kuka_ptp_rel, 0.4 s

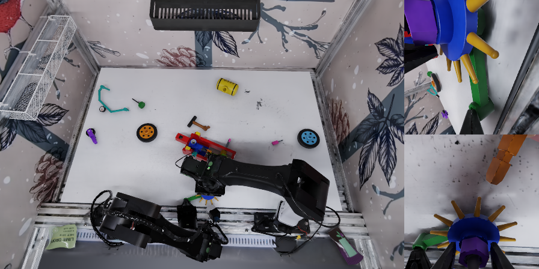R joints 69 95 62 -55 -1 71, 100 -29 53, -1 6 -100, -4 -100 -6, 39. L joints -106 115 63 -69 -46 -36, 57 53 34, 80 15 -58, -58 -3 -81, 0. Camera -100 -22 908, 45 3 -89, 4 -100 -1

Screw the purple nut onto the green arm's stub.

R: PTP_REL {A1 0.04, A2 0.29, A3 0.31, A4 -0.34, A5 -0.01, A6 -0.05}
R: GRIP(27.6)
L: PTP_REL {A1 0.15, A2 -0.08, A3 -0.09, A4 0.15, A5 -0.08, A6 0.18}
